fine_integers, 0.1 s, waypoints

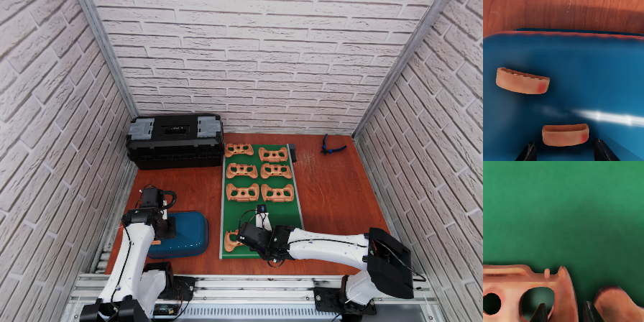R 183 -10 75, 51 9 -85, 17 -99 0, 29. L 163 332 83, 20 4 -98, 22 -97 0, 42. Camera -110 72 900, 60 1 -80, 6 -100 4
18322,-1005,7495,-29685,-2496,-8315,2856,16293,33189,8334,-30856,-3477,-3212,4171

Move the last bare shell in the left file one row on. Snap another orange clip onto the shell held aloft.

18612,-576,6158,-29695,-2741,-8099,2966,16923,33229,7956,-30836,-3484,-3544,4220
